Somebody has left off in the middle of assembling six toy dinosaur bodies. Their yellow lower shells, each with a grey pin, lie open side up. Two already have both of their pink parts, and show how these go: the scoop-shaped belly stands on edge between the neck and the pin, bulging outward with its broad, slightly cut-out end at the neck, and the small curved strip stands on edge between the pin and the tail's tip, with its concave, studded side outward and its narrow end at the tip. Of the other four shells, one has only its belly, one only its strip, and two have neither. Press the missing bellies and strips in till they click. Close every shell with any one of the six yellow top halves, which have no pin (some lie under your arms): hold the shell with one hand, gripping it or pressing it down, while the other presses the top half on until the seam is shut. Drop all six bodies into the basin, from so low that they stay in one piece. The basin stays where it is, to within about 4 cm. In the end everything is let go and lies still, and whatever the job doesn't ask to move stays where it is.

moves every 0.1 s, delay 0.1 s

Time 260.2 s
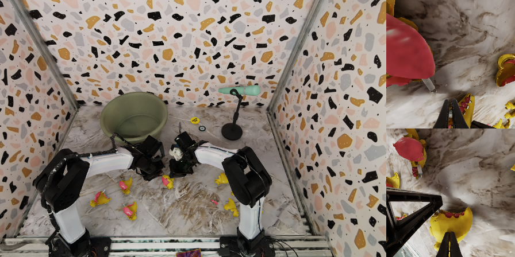C549 R479710360443582495578556527002 L471714365536591518581460543003

R501494502504499501500 L500499502
R500495502503499501500 L499499502
R499496502 L498500502
R498497502 L497500502
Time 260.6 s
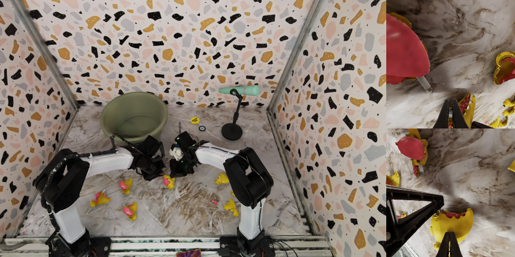C549 R479709360444583496578555529002 L472714365538591518580458542003

R498497502 L496500502
R498497502 L497500502
R498498502 L497500502
R498498501 L497500502
R498498501 L497500501
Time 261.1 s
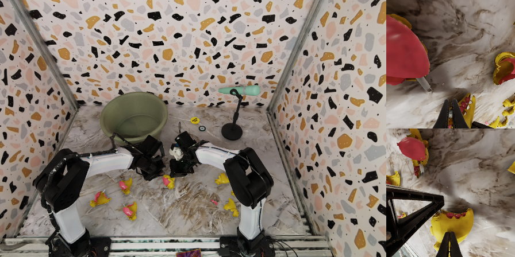C549 R479709360444583497578555530002 L472714365538591518580458542003

R499498501 L497500501
L498501501
L498500501
L498501501
L498501501
L498501501
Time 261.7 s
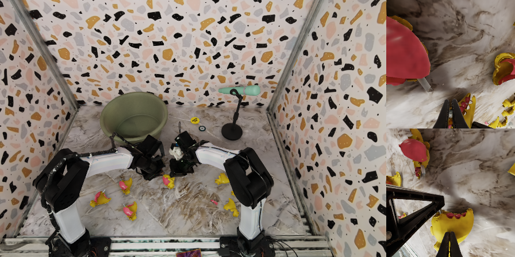C549 R479708360443582497578555531002 L471714366538591518580458543003

L498501500
L498501500
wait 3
R498501502500501501500
R496502504501501501500
R494507504
R493512505
R492517504
R494522501497500498500
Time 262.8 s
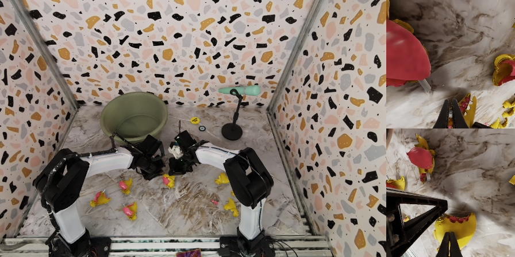C549 R477708362441581500576556532002 L471714366537591519580458543003

R496523498497500497500 L500501498
R497524497497500496500 L502500498
R499522497497501495500 L504499498
R502522493496501494500 L503499499
